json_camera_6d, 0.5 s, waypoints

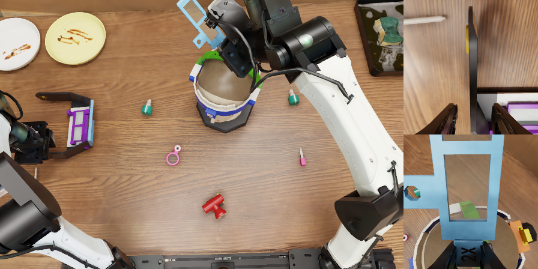R 48 -175 685, -43 -19 88, 64 -75 16, 19. L -391 45 868, 9 32 94, -2 -95 32, 29. Camera 888, -3 -33 -94
{"right": {"position": [0.048, -0.175, 0.685], "rotation": [-0.631, -0.635, -0.445, 0.644, -0.749, 0.155], "gripper": 0.019}, "left": {"position": [-0.391, 0.045, 0.868], "rotation": [-0.996, 0.052, 0.075, -0.025, -0.946, 0.322], "gripper": 0.029}}

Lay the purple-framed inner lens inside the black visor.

{"right": {"position": [-0.102, -0.071, 0.761], "rotation": [-0.822, -0.495, -0.282, 0.419, -0.861, 0.290], "gripper": 0.000}, "left": {"position": [-0.391, 0.044, 0.868], "rotation": [-0.996, 0.052, 0.075, -0.025, -0.946, 0.322], "gripper": 0.029}}
